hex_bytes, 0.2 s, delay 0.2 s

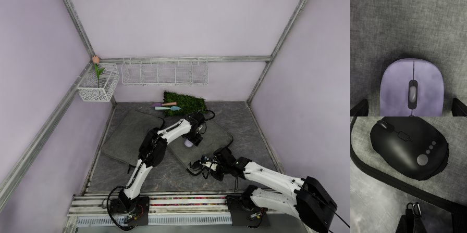R 205 845 282, -38 91 19, 45 0 89, 8. L 109 820 478, 14 98 16, 76 0 -64, 87. Camera 875, 0 77 64, 100 0 0

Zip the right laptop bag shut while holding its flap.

81073C7F67718009BFFFF800800800800800800093
